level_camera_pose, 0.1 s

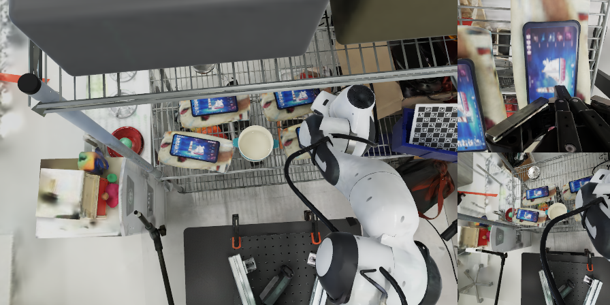R 318 1201 301, 0 100 0, 17 0 -99, 1. Camera 1311, 0 98 19, 100 0 0
R580800325500600500517500401001

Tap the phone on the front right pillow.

R580797323500600500517500401041
